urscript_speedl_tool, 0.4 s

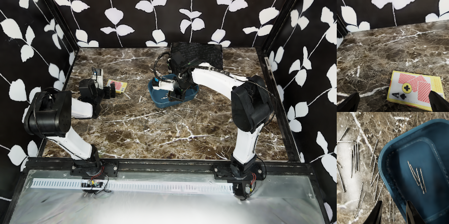R 0 735 504, -35 92 15, 18 -9 98, 29. L -342 761 606, -1 40 92, 99 12 -4, 95. Camera 842, -2 87 50, 100 2 0

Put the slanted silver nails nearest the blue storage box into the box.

speedl(in_tool([-0.067, -0.090, 0.129, 0.04, -0.05, 0.39]), a=5) # right
rq_move(174) # right
speedl(in_tool([0.000, 0.000, 0.000, 0.00, 0.00, 0.00]), a=5) # left
rq_move(0) # left
